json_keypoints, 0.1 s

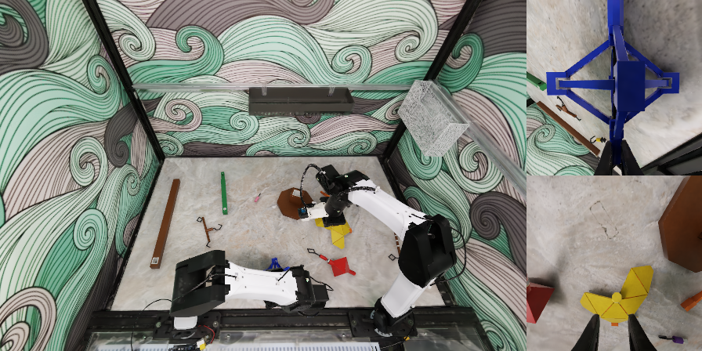R 302 -159 117, 7 5 -100, 99 7 8, 27. L 112 65 77, 50 34 -79, -82 -11 -56, 10. Camera -135 75 876, 65 -1 -76, -1 -100 1
{"right": {"points": [293.1, -165.3, 236.1, 278.6, -160.4, 114.8, 325.0, -157.1, 118.4]}, "left": {"points": [51.9, 23.9, 172.3, 100.0, 63.1, 68.4, 124.6, 66.3, 85.4]}}

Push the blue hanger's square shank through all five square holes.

{"right": {"points": [295.9, -175.2, 235.3, 282.6, -177.6, 113.8, 329.1, -175.3, 117.7]}, "left": {"points": [51.9, 23.9, 172.3, 104.1, 63.6, 71.3, 120.5, 65.8, 82.6]}}
